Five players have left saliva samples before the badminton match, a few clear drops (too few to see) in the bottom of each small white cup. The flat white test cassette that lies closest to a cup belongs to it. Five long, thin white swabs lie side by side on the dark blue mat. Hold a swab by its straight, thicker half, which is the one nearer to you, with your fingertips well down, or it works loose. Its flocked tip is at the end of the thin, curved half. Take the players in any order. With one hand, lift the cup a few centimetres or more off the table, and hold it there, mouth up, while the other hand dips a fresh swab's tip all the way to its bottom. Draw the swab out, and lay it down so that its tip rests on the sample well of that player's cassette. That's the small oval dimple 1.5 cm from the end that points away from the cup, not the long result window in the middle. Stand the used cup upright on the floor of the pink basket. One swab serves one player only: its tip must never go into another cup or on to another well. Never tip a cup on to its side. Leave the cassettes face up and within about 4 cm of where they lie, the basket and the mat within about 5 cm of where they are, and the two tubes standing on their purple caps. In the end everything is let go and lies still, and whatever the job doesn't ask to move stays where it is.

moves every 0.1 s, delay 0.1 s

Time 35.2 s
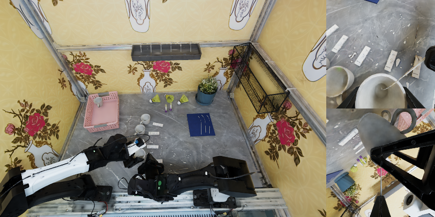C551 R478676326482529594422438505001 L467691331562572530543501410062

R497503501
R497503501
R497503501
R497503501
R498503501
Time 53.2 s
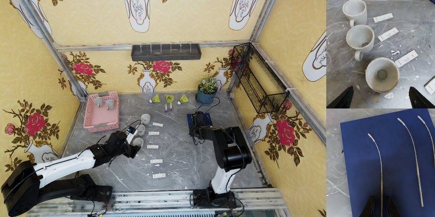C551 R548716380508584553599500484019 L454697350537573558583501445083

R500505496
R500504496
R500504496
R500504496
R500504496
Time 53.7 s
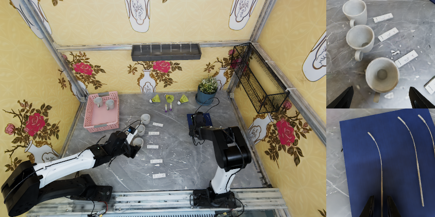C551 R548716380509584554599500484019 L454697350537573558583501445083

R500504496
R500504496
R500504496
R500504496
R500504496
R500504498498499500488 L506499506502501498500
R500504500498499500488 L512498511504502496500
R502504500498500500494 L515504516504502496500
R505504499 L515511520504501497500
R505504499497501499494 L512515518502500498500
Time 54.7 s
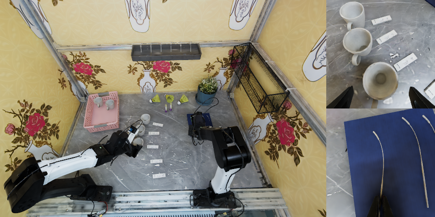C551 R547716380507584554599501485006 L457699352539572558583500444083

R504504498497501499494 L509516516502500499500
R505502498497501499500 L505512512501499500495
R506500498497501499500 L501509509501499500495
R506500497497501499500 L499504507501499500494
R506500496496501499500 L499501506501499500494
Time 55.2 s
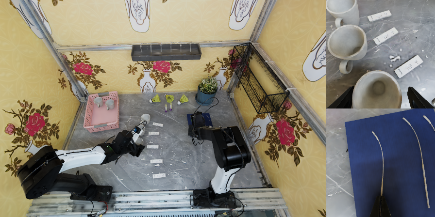C551 R546716380507584555599501486001 L460705355539573557582501443078

R507492490494501498500 L498502505501499500494
R507484485492501497500 L498502505501499500494
R503461484494492491500 L498502505501499500494
R499438486498484485500 L498502505500499500494
R485418490505467473500 L498502503500499500494
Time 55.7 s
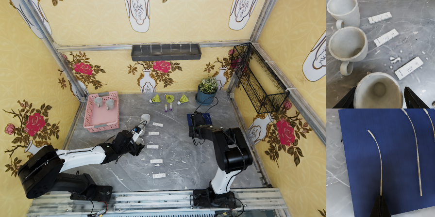C551 R547714375509588547599496488001 L460705356539572557583501444068

R473404497513453463500 L499501502500500500494
R464404494516444456500 L501500501501500500494
R463408489516441452500 L500500500500500500494
R463410487517443449500 L498500497499500501494
R462408488519444448500 L495499495497500503495
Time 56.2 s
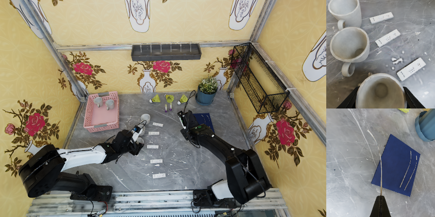C551 R533689367510579560577455546001 L460705356538572558583501444062

R458407490523448449500 L495492491496503504495
R456406491526451451500 L496484488495505505507
R454417490530456453500 L502476484494519505500
R453428488532459455500 L509469482495531504500
R453442486533463457500 L512465488499537500500
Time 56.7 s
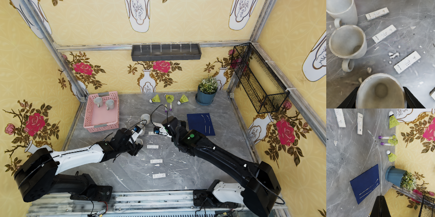C551 R512666360500560580493420560001 L459701354540576551578502437062

R454452485534467458500 L514464491502540497500
R449463485533472461500 L509473495504536495500
R442467486531475465500 L506480498505532493500
R441475492525482477500 L503490498503521495500
R447481496518488487500 L501496499500511497500
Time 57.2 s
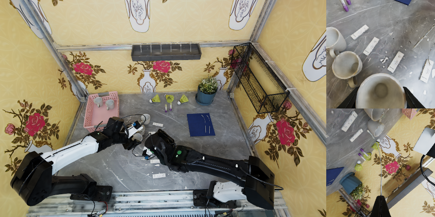C551 R489663350484539591428432516001 L460692356558574536551502414062

R463479502512495497500 L504494497499506498500
R472472506509499504500 L504492498499504498500
R482463508508501510500 L505492498500503498500
R489461508508502511500 L504492499500502498500
R494463506507502511500 L504492499
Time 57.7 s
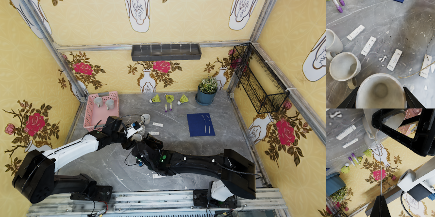C551 R477668349480537591417444505001 L460693355560574532546502411062

R495465506507502510500 L504492499500502498500
R495465505507502510500 L504493499
R495465505507502510500 L503494499
R495469505506501509500 L501497499
R495473503504501509500 L501499498
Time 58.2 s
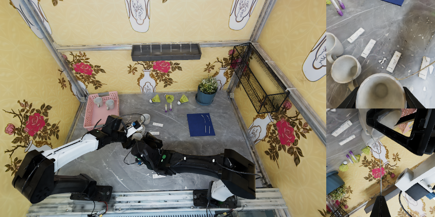C551 R476665349481534592418444504001 L461691356561573532545502411062

R496478502503500509500 L501500497
R496482501502500509500 L501500497
R497488500501499507500 L501500498
hold
R502513499497499496500
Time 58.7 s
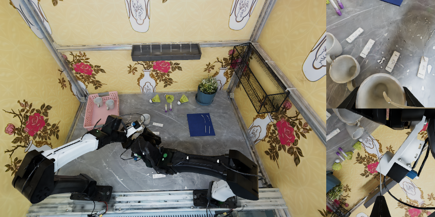C551 R475656350478526594425434501001 L461691355562573531544500410062

R502514499497499495500
R502514499497500495500
R503513499498500495500
R503512500498500495500
R502510500499500496500
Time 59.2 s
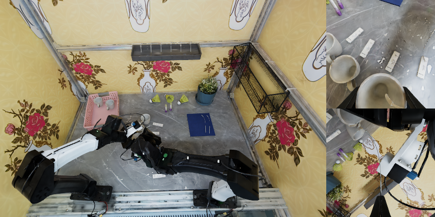C551 R475656350478527594425434501001 L461691355562573531544500410062

R502509500499500496500
R501507500
R501505501
R501503501
R500501500
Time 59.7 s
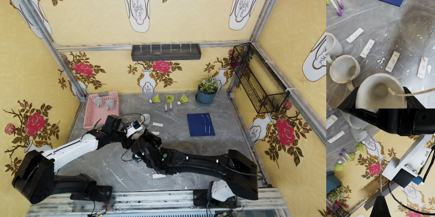C551 R475659350479529593423437502001 L461691355562573531544501410062

hold
hold
R500498501
R500498501
R500498500
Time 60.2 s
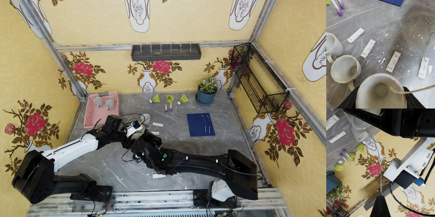C551 R475659350479529593422437502001 L461691356561572532545501410062

hold
R500498500
R500498501
R499500502501501503500
R497501503502502505500
R494510504502501505500
R493518505502502505500
R493526504501501504500
R492527502501501504500
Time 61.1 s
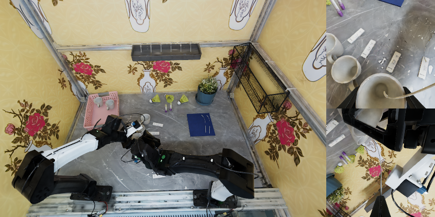C551 R473664350478529593423436502001 L461691356561572532545501410062

R492525501501501504500
R492524501501501504500
R495520501501501503500
R496517500501501503500
R498510499501501502500
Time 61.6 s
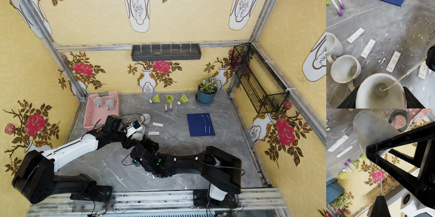C551 R471676351479530593421438502001 L461691356561572532545501410062

R498506499
R500503498
R500503498
R500502498
R500502498
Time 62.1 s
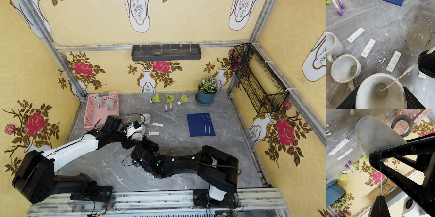C551 R471678351478529593422437502001 L460691356561573532545501411062

R500502498
R500502498
R500502498
R501502499
hold
hold
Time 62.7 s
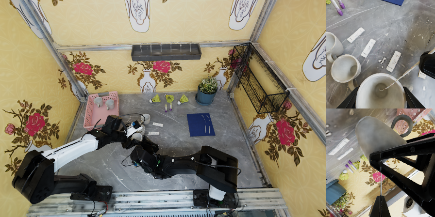C551 R471678351479528594423436502001 L460691356561573532545501411062

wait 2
R504497498498500497500
R509492497498500494500
R514477497497500494500
R518462498498501493500
R519446499499501497500
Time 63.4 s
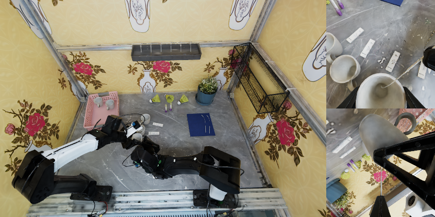C551 R473676350480530593421438503001 L461691355562572531544501410062

R520437501501502500500
R526447499500502503500 L489502499493492504500
R532460497500501504500 L480505496486485507500
R541485492490501508500 L459497503477465511500
R546504486481499512500 L442488512470448514500
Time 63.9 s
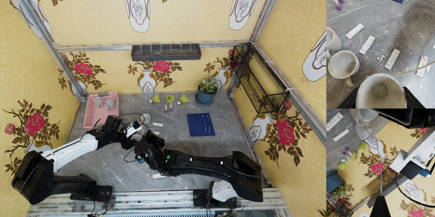C551 R480658349480529593424435504001 L459692354558576530550497413062

R538517484468501523500 L427474527470432514500
R528523483459503532500 L419468533472424515500
R518534486452510541500 L415475537475420514500
R512540487449516547500 L413483539478417513500
R510548488446523550500 L411495535482417514500
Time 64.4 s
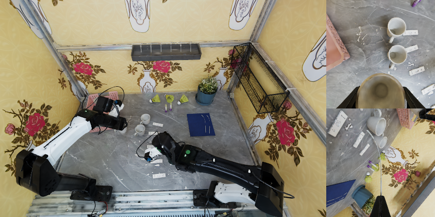C551 R494666346474556579449423537001 L435675372521588542597487477062

R509556487444528551500 L410501532486417516500
R510563486442533549500 L412507530492420517500
R507563486441536548500 L413508530497423519500
R505555492447537543500 L413513528502426523500
R505547499453537539500 L413516527505428526500
